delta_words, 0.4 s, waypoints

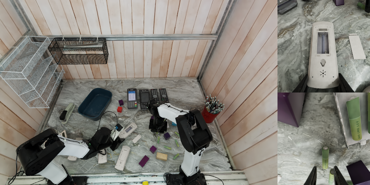R 105 869 405, 0 100 -8, 98 -2 -19, 30. L -119 875 379, 57 63 53, 68 0 -73, 48. Camera 891, -1 77 64, 100 1 0

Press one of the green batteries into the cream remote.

R right 2 up 11 away 10 tipaway 3 close 1 L close 13
